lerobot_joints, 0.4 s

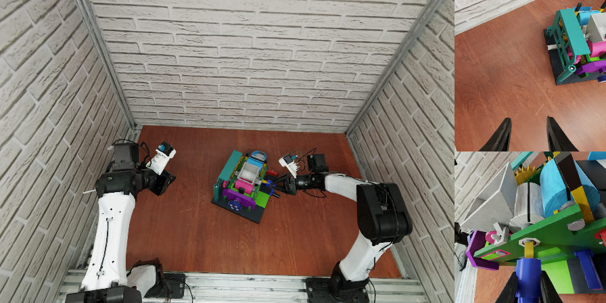R joints 7 105 57 -13 -65 -19, 347 -108 111, 9 92 -38, 73 -32 -61, 24. L joints 10 64 66 -57 27 33, 285 274 252, 57 -36 -73, -53 -85 0, 38. Camera -111 93 905, 61 -2 -79, 2 -100 4
{"right_j1.pos": 7.3, "right_j2.pos": 105.1, "right_j3.pos": 57.2, "right_j4.pos": -13.3, "right_j5.pos": -64.6, "right_j6.pos": -18.6, "right_grip.pos": 25, "left_j1.pos": 9.6, "left_j2.pos": 63.9, "left_j3.pos": 65.7, "left_j4.pos": -56.7, "left_j5.pos": 26.9, "left_j6.pos": 33.1, "left_grip.pos": 41}

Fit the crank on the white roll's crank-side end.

{"right_j1.pos": 8.6, "right_j2.pos": 106.5, "right_j3.pos": 58.2, "right_j4.pos": -11.6, "right_j5.pos": -64.8, "right_j6.pos": -15.0, "right_grip.pos": 13, "left_j1.pos": 9.6, "left_j2.pos": 63.9, "left_j3.pos": 65.7, "left_j4.pos": -56.7, "left_j5.pos": 26.9, "left_j6.pos": 33.1, "left_grip.pos": 42}
